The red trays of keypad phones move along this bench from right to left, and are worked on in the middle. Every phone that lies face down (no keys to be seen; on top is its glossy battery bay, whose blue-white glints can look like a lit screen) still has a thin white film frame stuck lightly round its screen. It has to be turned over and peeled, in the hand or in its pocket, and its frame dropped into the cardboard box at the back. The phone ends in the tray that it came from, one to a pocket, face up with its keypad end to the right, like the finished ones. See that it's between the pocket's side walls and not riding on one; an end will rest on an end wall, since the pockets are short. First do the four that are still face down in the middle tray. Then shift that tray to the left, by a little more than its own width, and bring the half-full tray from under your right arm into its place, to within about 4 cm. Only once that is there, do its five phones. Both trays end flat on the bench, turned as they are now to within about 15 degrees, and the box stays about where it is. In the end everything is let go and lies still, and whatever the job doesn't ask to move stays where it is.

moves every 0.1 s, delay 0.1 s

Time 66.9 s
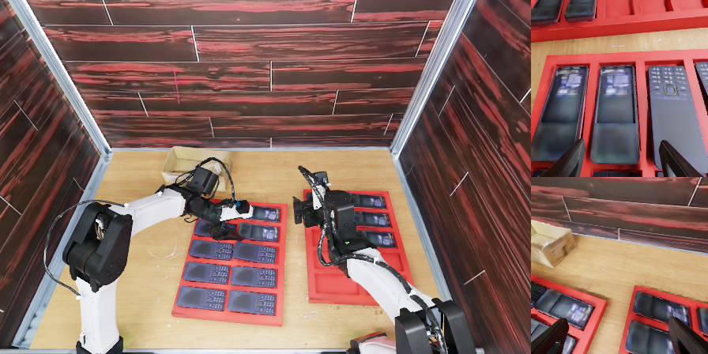C551 R531676371477539589597501524088 L481705363573568496491504400065

R526522478495506499500 L502504509
R511522490493502498500 L502504509
R505525495492501498500 L502504507
R502524497492500498500 L501503504
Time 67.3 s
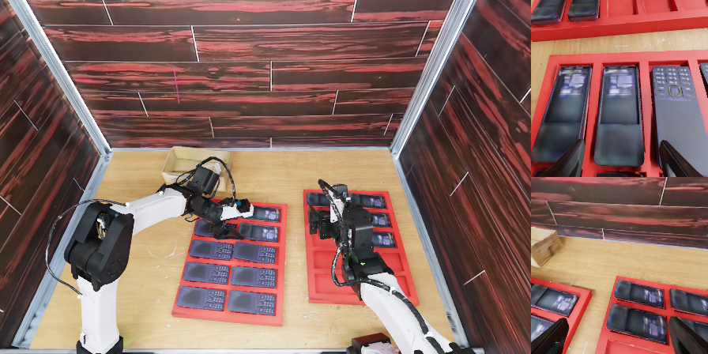C551 R540676364484536592599501517088 L482706365573568497492504400065

R502523497492500498500 L500501503
R502522498493500498500
R502522498493500499500
R501520498493500499500
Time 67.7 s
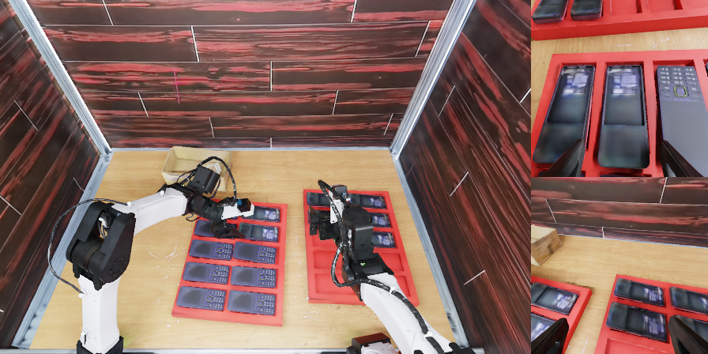C551 R540677364484537591599501517088 L482706366573569498493505400065

R501515498495499499500
R500507499
R500502500
hold
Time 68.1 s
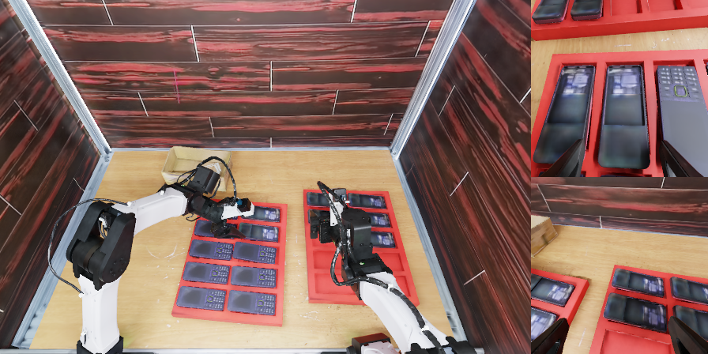C551 R541682363485542589599501516088 L482706366573569498493505400065

hold
hold
hold
hold
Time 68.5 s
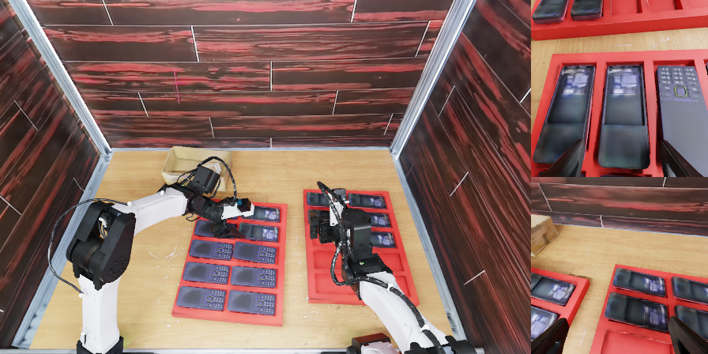C551 R541682363484543589599501517088 L482706366573569498493505400065

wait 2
L499501499
L499505499499500501500
L499509499498500501500
L499516499496500502500
L499520499495500502500
L499518499496500502500
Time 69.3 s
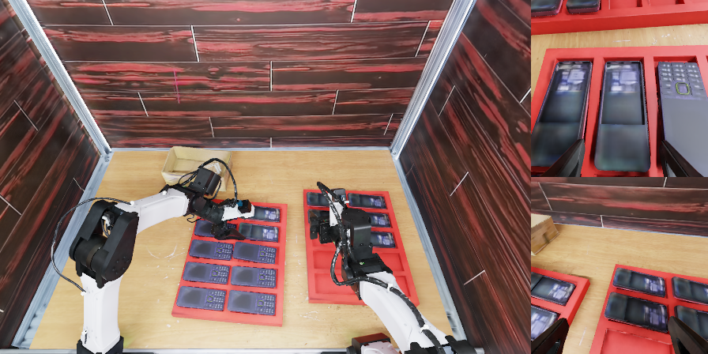C551 R541682363484543589598501517088 L482709365572569496492502400065

L499515498497500502500
L500507499
L500505500
L499505500
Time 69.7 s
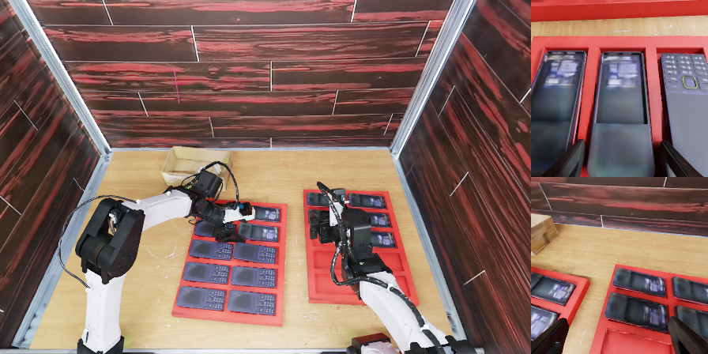C551 R541682363484543589598501517088 L482713365571570494492500400065

L499505499
L499505499
R500500500 L499505499
L498505499499500501460
L499505499499500501460
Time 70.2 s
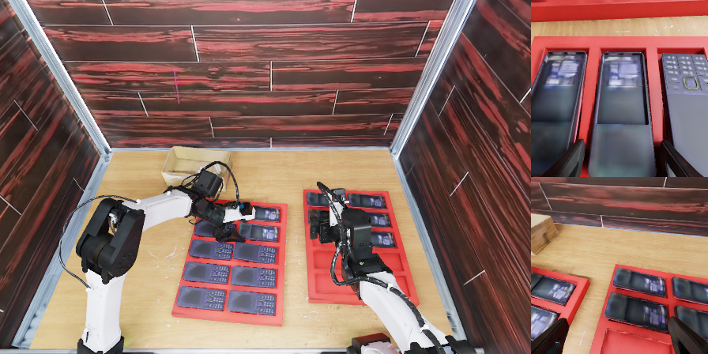C551 R541682363484543589598501517088 L482713366571570494492500400059

L499505498498500501460
L498504498499500501460
L498500498499500501460
L498496498500500500490
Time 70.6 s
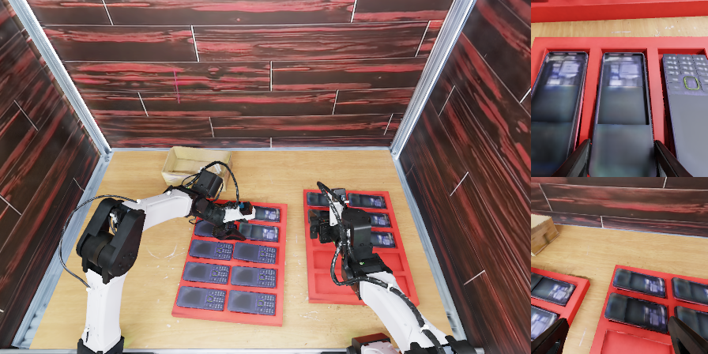C551 R541682364484542589598501517088 L482713366571570494492500400054

L499475498504499498490
L499454498508497495490
L497427494506489488490
L497402491504480481490
L498399485494472472490
L498408481485467466490
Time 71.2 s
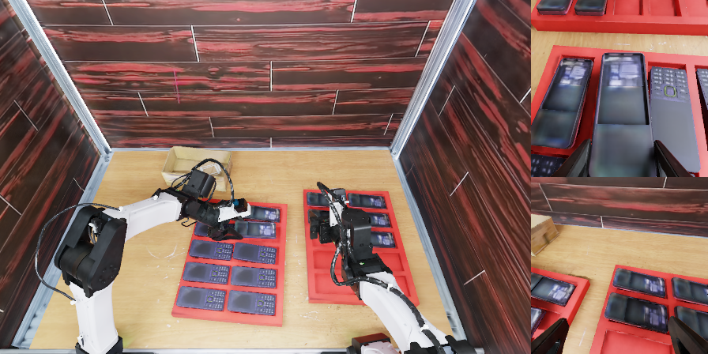C551 R541682364484542589598501517088 L480701362575567503505499400054

R500500500501498495500 L496436475471467464490
R500500500503496491500 L495454473463468463490
R497500498509490478500 L495461474459472462490
R494499497515484466500 L495459474458474461490
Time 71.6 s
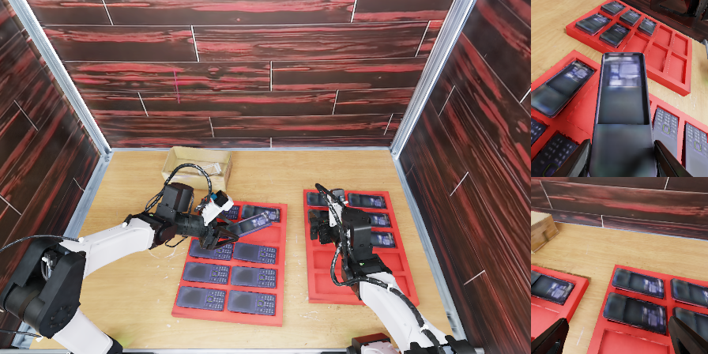C551 R541683363484542589598496520088 L476692352585550515537464414054

R476495489522475455500 L497453482458478460490
R460487482529468448500 L499451487458481460490
R438479472536460446500 L502452495457486461490
R429475467542457446500 L503454498456489462490
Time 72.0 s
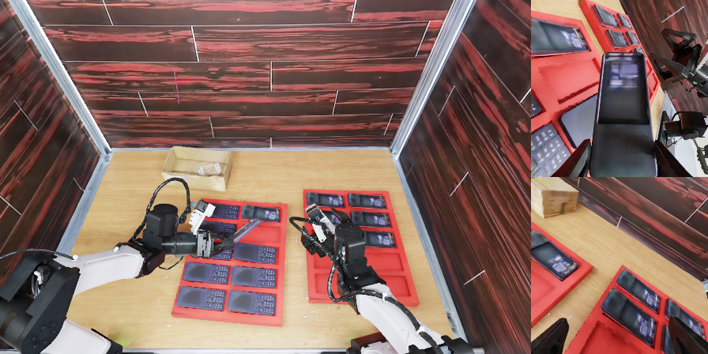C551 R533686358475535590579454540088 L473691344592534520539418458054

R423475463544458449500 L504457500457493465490
R421477461545459453500 L503463499458496468490
R426479464538465465500 L501466498469499474490
R433483468531471476500 L500466497480501479490
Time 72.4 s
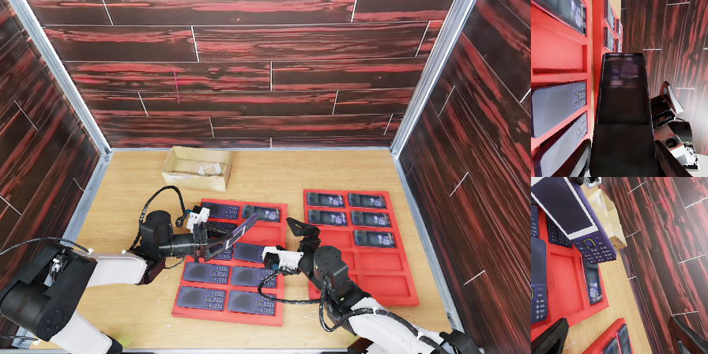C551 R507683345444521580524411540088 L474689345596518520516402509053

R447486484521481487500 L499467496492502485490
R456485500514489495500 L499470495500503489490
R461483519510495500500 L499475495504502493490
R462484529507498502500 L498479495506502494490
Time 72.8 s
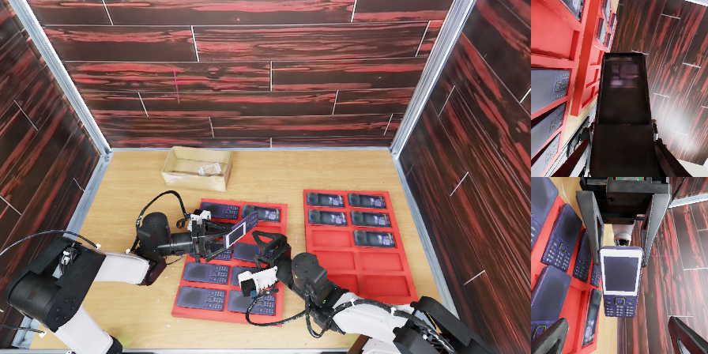C551 R490684339430520569499404527088 L474685345598510519505404526053

R467486528505499503500 L498481496506502495490
R472487523504500503500 L498482496507502496490
R482487513504500503500 L498484497507502497490
R488488507503500503500 L499487497506501498490
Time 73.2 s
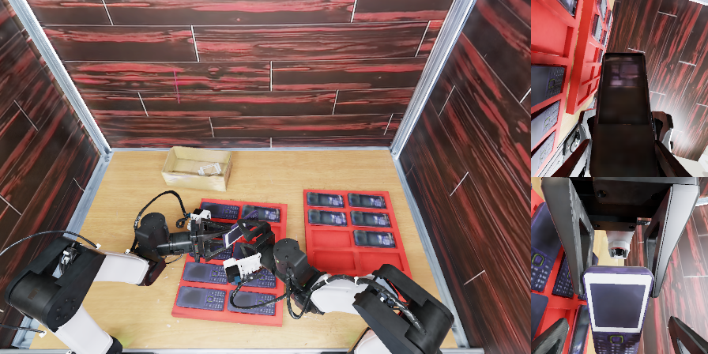C551 R481684348430518569499403525088 L474684345598507518502403526053

R493490503503500502500 L499489498505500498490
R495491502 L500491499504500499490
R495492502 L500496500
R495492502
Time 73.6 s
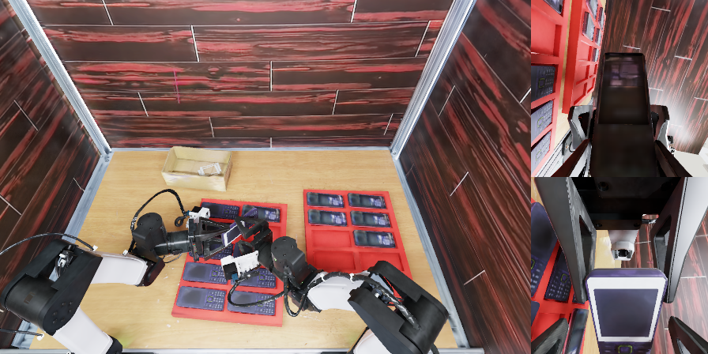C551 R480683349429516569500403523088 L474681344598505518501402521053

R496494502
R497497501
hold
hold
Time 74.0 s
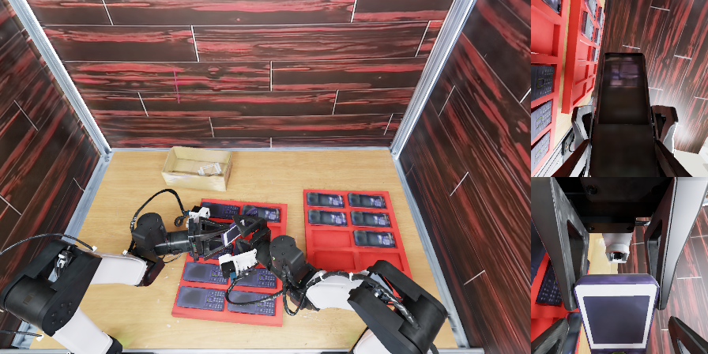C551 R478681349429515569501402522088 L474680344598504517501402521053

hold
hold
R500499500500500500460
R500499500500500500460
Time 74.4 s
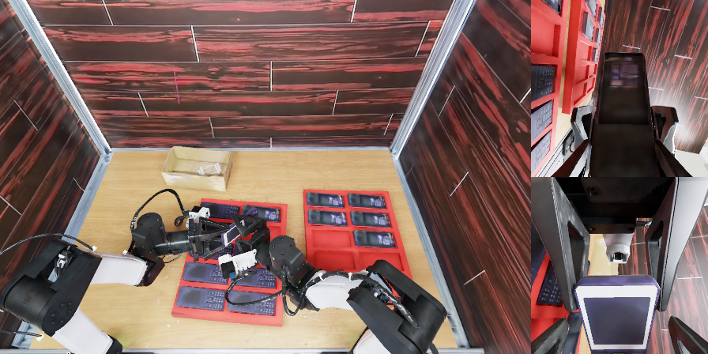C551 R478681349429515569501402522079 L474681344598505517501402521053

R500500500500500500460
R500499500500500500460
R500499500500500500460
R500499500500500500460
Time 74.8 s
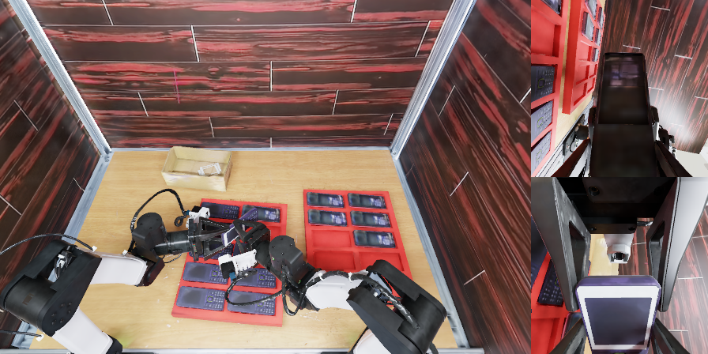C551 R478681349429515569500402522054 L474680344598505517501402521053

hold
hold
L500500501499500500524
L500500500499500500524
L500500500499500500521
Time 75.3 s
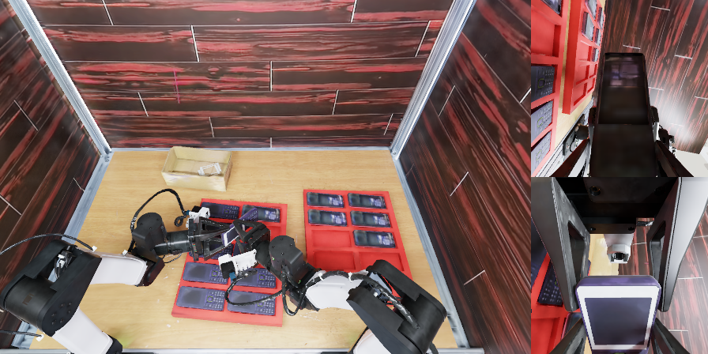C551 R478681349429515569500402522054 L474681344598505517501402521065

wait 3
L499499500
L498499500500502499500
L485499498
L472499495500503500500
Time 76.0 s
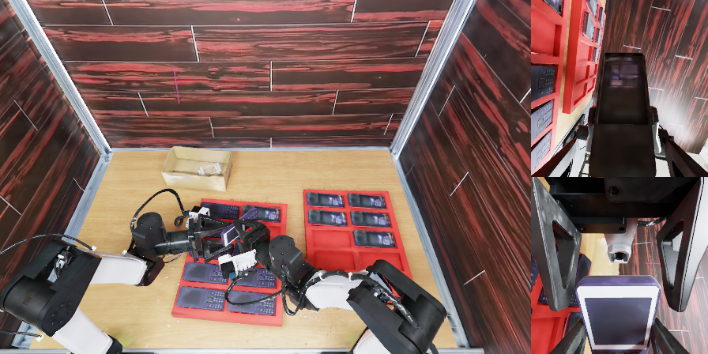C551 R478681349429516569500402522054 L473680344598505517501402521076

L464500492501501500500
R501499500499500501490 L464504486502500501500
R501499500494500499490 L474513486509499506500
R501499500488500498490 L481518490517498511500
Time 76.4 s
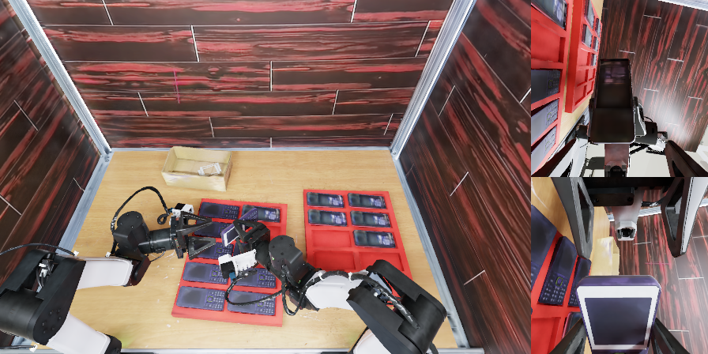C551 R478682349429516569500403523054 L462678345598504522500402518076

R502500503478503496490 L485521494530498518500
R505506506468505493490 L484525497538497523500
R510516510459508489490 L483530499543498528500
R517528513452512485490 L482533501545499532500
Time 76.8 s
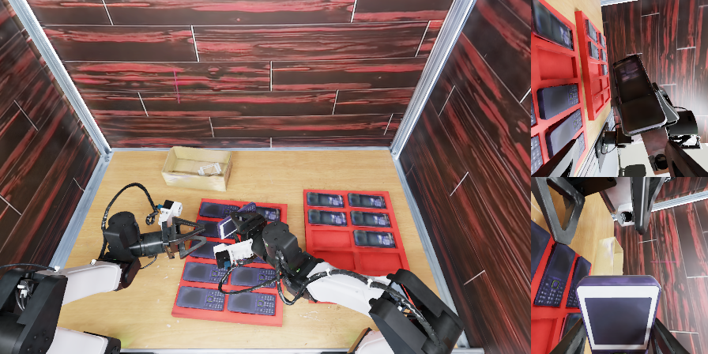C551 R477674352431526568499407536054 L457679345596510527514402487076

R522537513446515482490 L481534502545503535500
R524544510442518479490 L481531503546506537500
R526555506438520477490 L483526503546512538488
R530559501436522475490 L485525500545516539488
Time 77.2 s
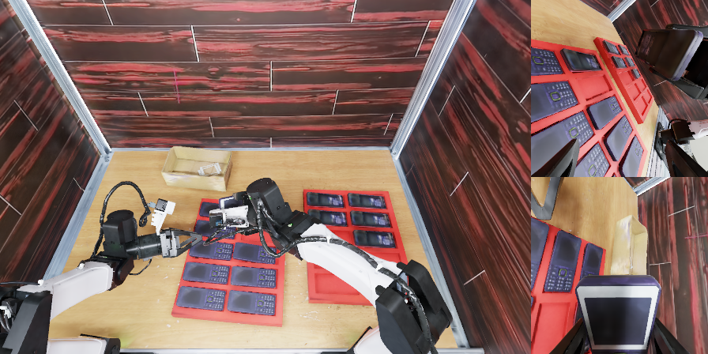C551 R478671362445558560499428569054 L452685346590525535541426446073

R532571495439522475490 L489521497544522539493
R533578489443521475490 L493519494543527539500
R531586480452516477490 L495517492541533538500
R526583476461511480490 L497517491539537537500
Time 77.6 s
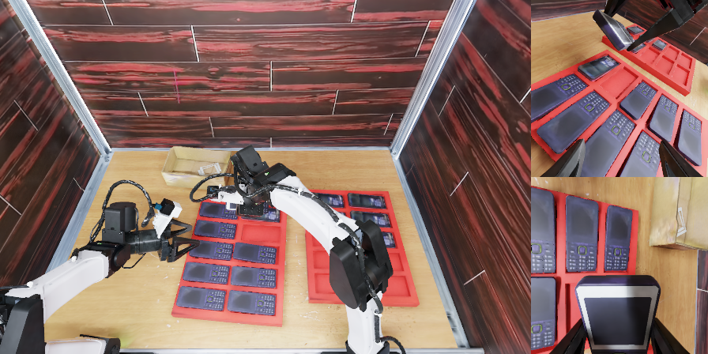C551 R482685371470590533505467594054 L449687349584541534546477414065

R521568475471507485490 L498520488534540535500
R514551480478504490490 L499523485529542533500
R510531486485503495490 L499522484519535525500
R507520489489503497490 L499520484512528518500
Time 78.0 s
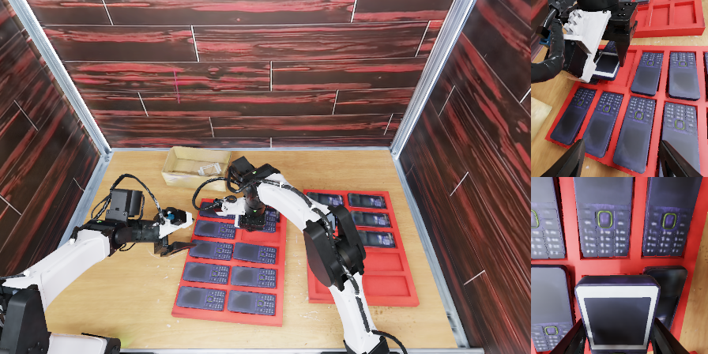C551 R486703367485598512507489599054 L448686350578557525514524404065

R508514489491503498490 L499518484504518511500
R507513489491503498490 L500515485500511506500
R507514489491502498490 L501512488498506503500
R508514489491502498490 L502510491496504502500
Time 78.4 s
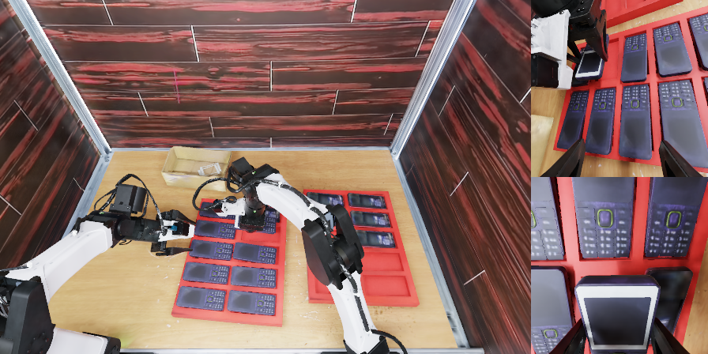C551 R486704367485598511508491599054 L448689348575564519495535406065

R507513491492502498490 L503510491496503501500
R505511493494501498490 L503509492495503501500
R503507495496501498490 L502508493495502500500
R501502497 L501507495496501500500
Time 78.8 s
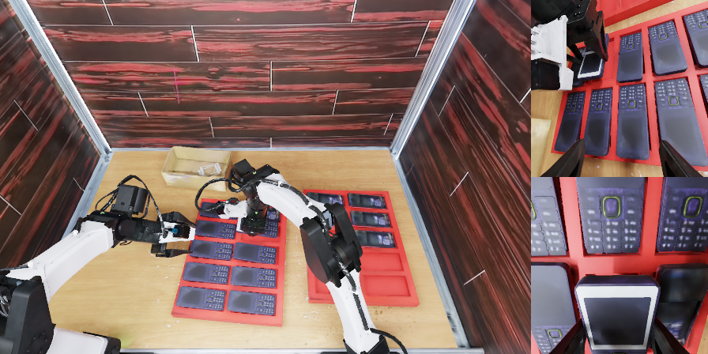C551 R488707365487599505510497599054 L448690346574565517492534406065

L501503497
R499498500 L501501498
R498498501
R498498501
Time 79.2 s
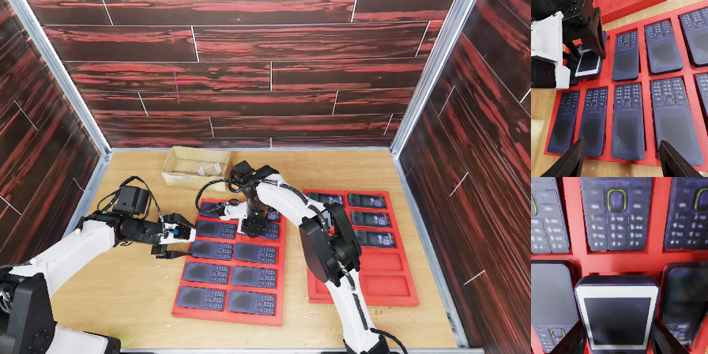C551 R488707364488599503510498599054 L448691346574565515491532406065

R499499501
hold
hold
hold
hold
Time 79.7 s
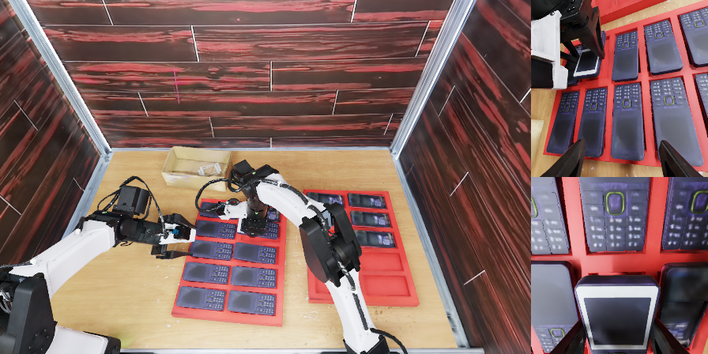C551 R488707364488599503510498599054 L448691346574566515491532406065

R500502500
R500505500
R500510500499500499490
R501515499497500498490
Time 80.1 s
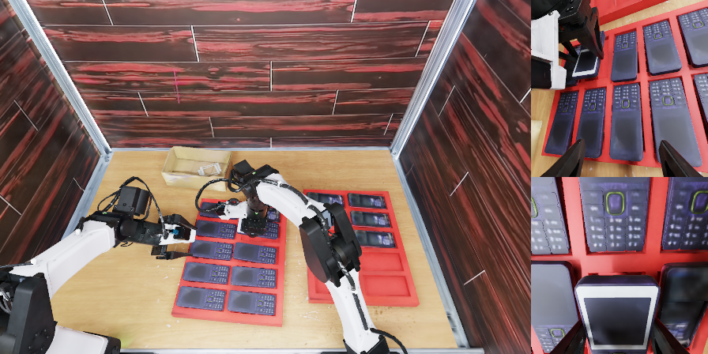C551 R488707364488599503510498599054 L448691345574565514491531405065

R501519499496500497490
R501520499496500497490
R500513501
R499506502
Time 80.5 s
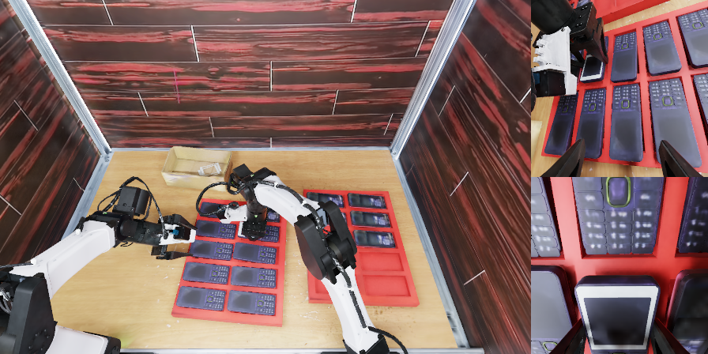C551 R489712364490600499510502599054 L448691345574565514491531405065

R499501502
R499500502
R499500502
R499500502
R499500502
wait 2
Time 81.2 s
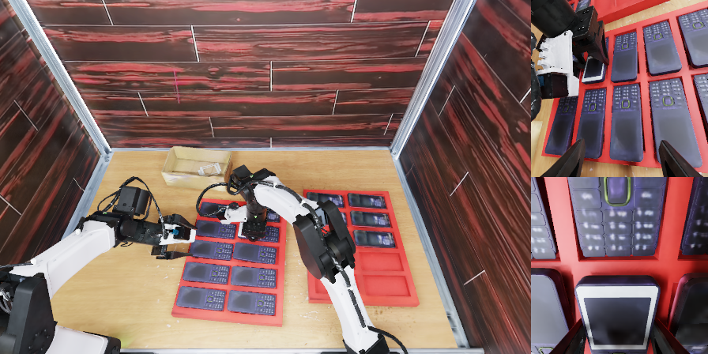C551 R488713364490600499510502599053 L448691345575565514491531405065

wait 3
R500501500500500500514
R500501500500500500510
R500501500500500500509
hold
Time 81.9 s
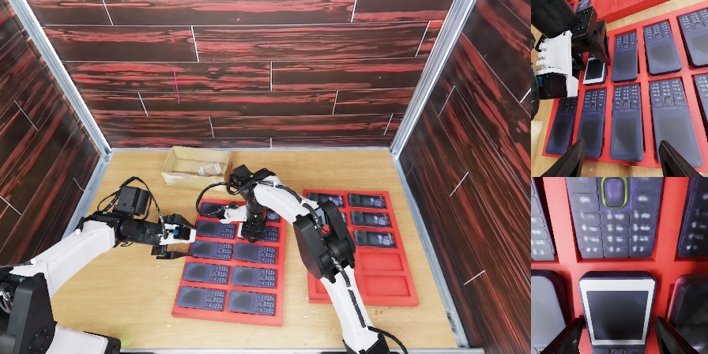C551 R488713365490599500510501599064 L448691345575565514491531405065

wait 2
R500495499501500500500
R501488499502500501500
R501479500504500503500
R501469500506500504500
R501470499506500504500
R501473499505500503500
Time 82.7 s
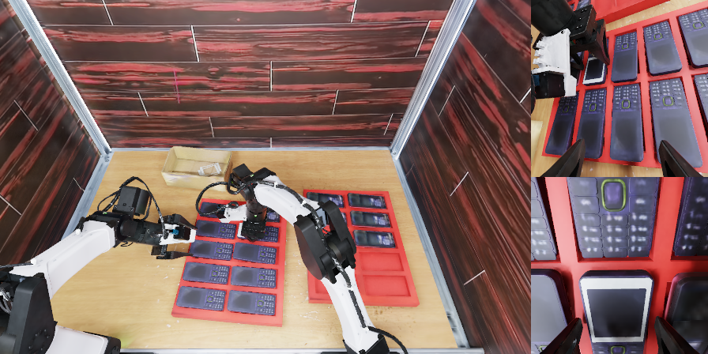C551 R488711365489599501510500599064 L448691345575565514491531405065

R505481498502508502500
R509489496499516501500
R513490495496536502500
R517489495494553503500
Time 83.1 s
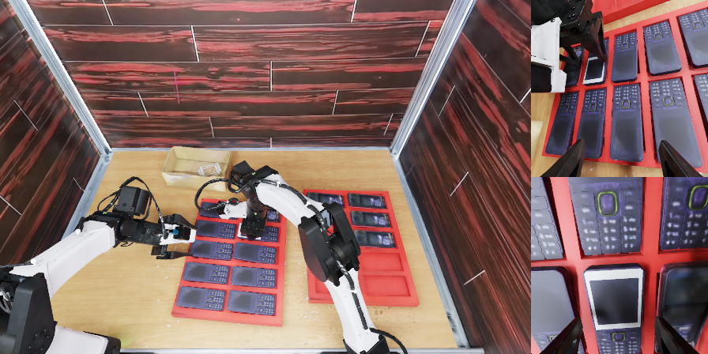C551 R488709364488599503519500598064 L448691345575565514491531405065

R515486498494568505500
R512484500494576506500
R506484501494579506500
R503486501493580507500
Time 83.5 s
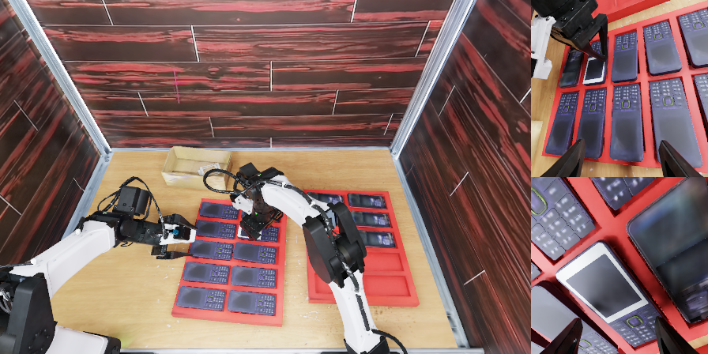C551 R492709363489599502572507570064 L448691345575565514491531405065

R502492501493571505500
R503497501494562504500
R502498501496543503466
R503501501497528502466
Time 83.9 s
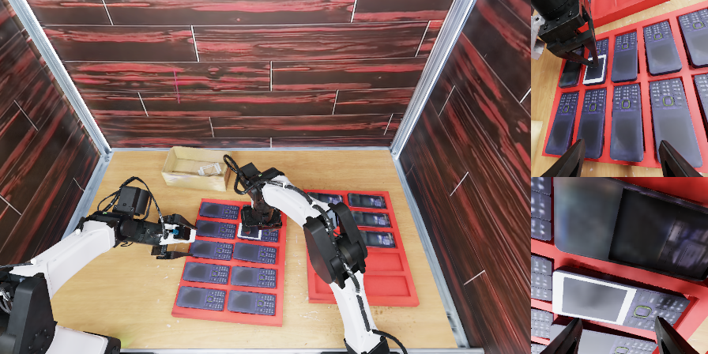C551 R492709363488599502599511511055 L448691345575565514491531405065

R503499500499516501483
R504499500500509500500
R504499500500505500500
R504499500500503500500
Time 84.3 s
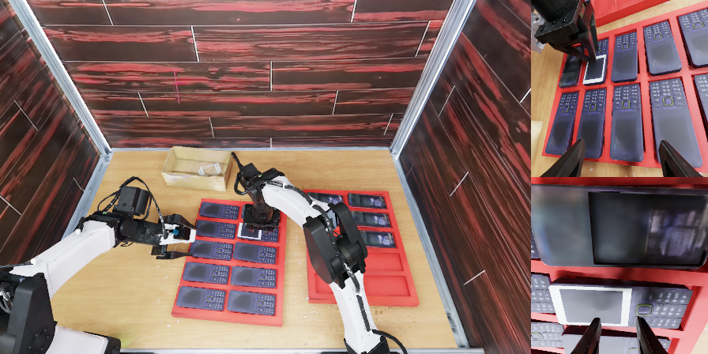C551 R492709363488599502599513494030 L448691345575565514491531405065

R504499500
R504498500
R504498500
R503497500
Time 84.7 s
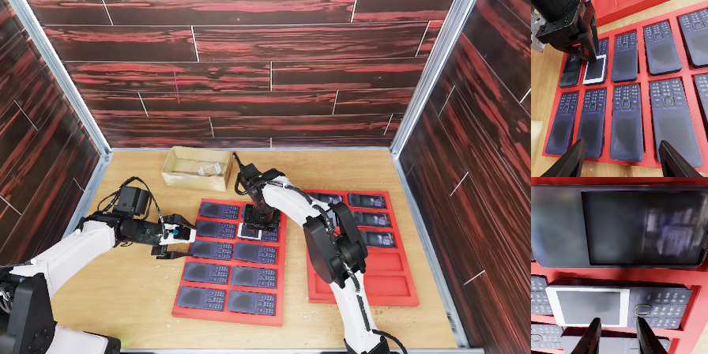C551 R492710363488599502599512492030 L448691345575565514491531405065

R501497500
R500496501
R499495501
R499495501
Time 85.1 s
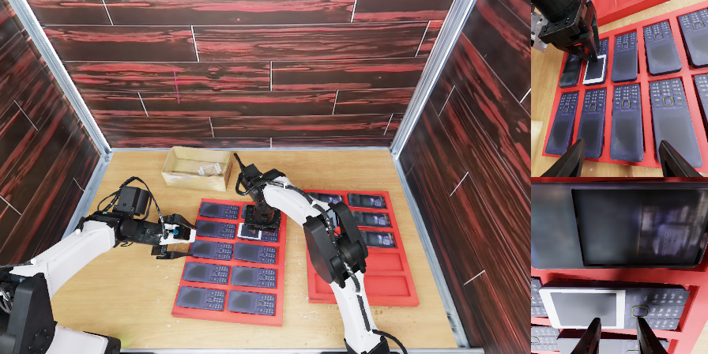C551 R493710363488599501599512491030 L448691345575565514491531405065

R499495501
R499495501
R499497501
R499498500
hold
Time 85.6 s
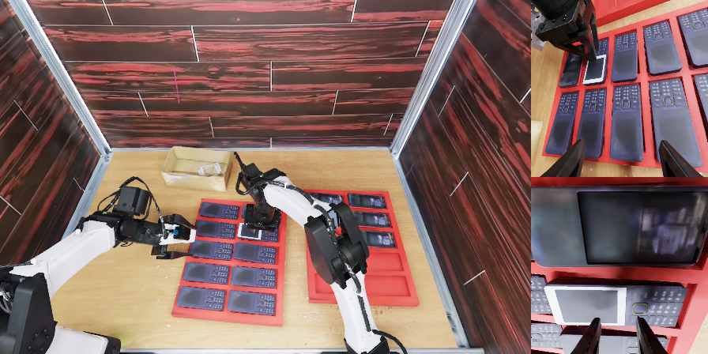C551 R493709363488599502599513492030 L448691345575565514491531405065

hold
R500500500
hold
R500502500
R500505500499500499500
R500509500
R500513500497500498500
R500515500497500498500
R500516499497500498500
R501516499497500497500
R500516499497500498500
R501516499497500498500
R501516499496500497500
R501516499496500497500
R501516499496500497500
R501514498497500498470
R501508499498500499470
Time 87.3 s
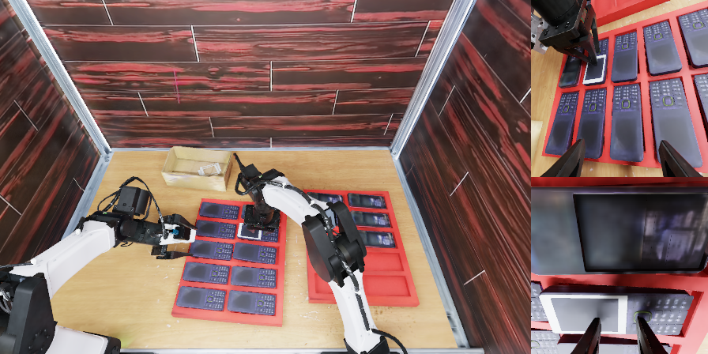C551 R493712363489599501599511491021 L448691345575565514491531405065

R500502500500500500488
R500501500500500500495
R500501500500500500495
R500501499500500500495
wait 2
R500497498
R499493498501499501495
R497484497503499502495
R496476497505499503495
R496469497506498504495
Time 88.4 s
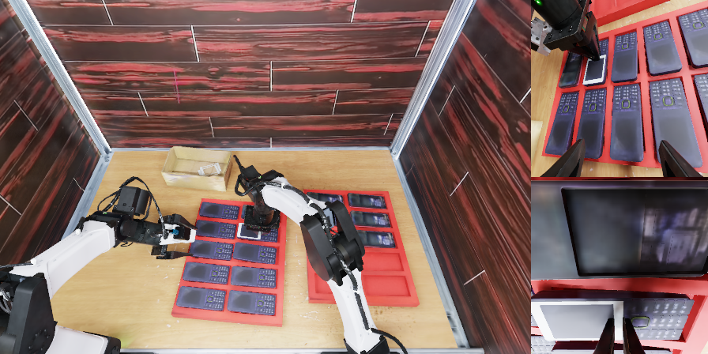C551 R493713363489599500599511491006 L448691345575565514491531405065

R495463498508499505495
R494460498509498506495
R495460498508498506494
R497452498510499507494
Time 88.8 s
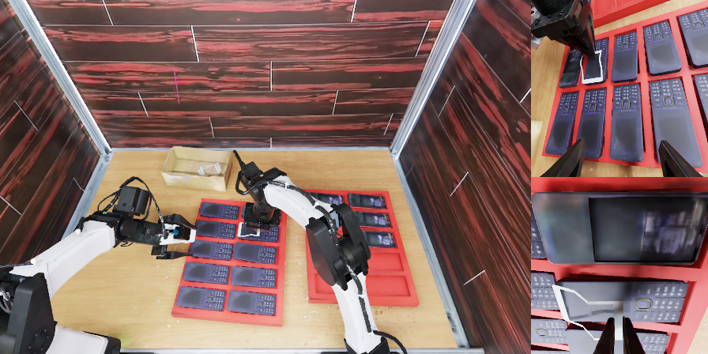C551 R492706363486599505599514492006 L448691345575565514491531405065

R498444498512499508494
R496431502519497511495
R494423505525494514494
R484427523534488515494
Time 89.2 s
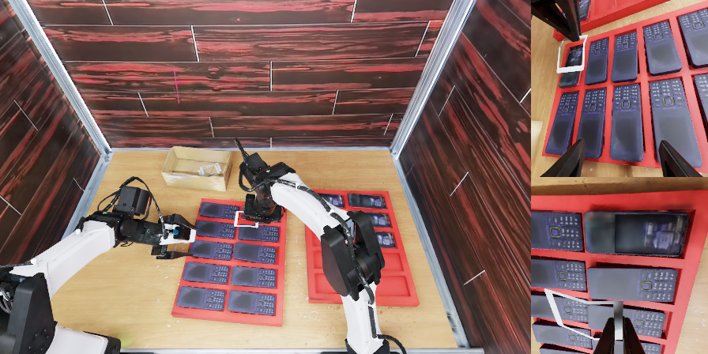C551 R492692364479596516597523495006 L448691345575565514491531405065

R474432541542483515494
R463450563547481511495
R456463575550480508494
R453471584552482505495
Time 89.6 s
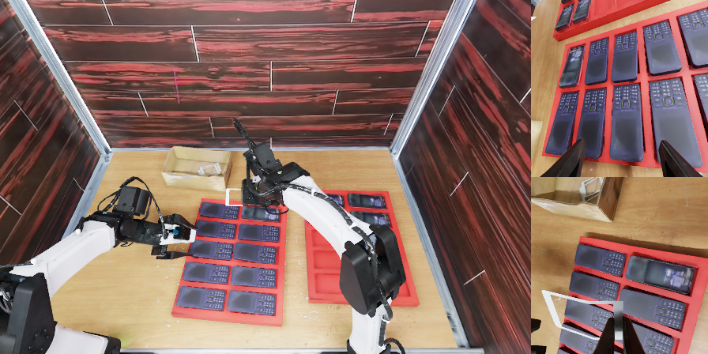C551 R485677374462582543593534518006 L448691345575565514491531405065

R451479588552483502494
R452481588553487501494
R452473588555489501494
R451459588553493505494
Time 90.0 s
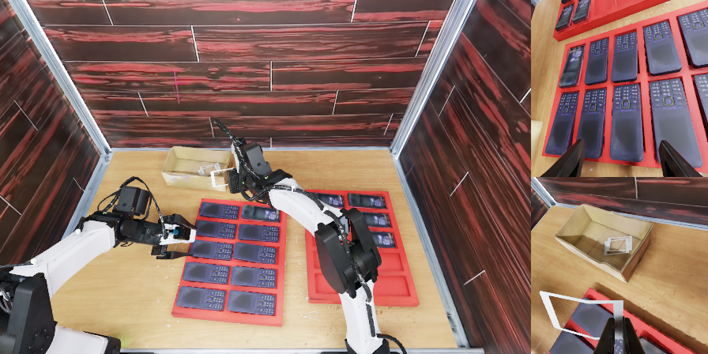C551 R472683397453561564587521544006 L448691345575565514491531405065

R452448587551495508494
R459447575543498510495
R467454562535500510494
R480471539523501507494
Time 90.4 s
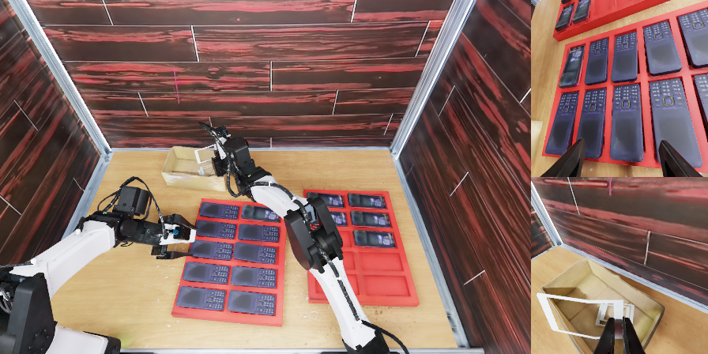C551 R456680423446530578583506556006 L448691345575565514491531405065

R490485523515501504494
R499502510507501501495
R501510506504501500494
R502509505503501500494
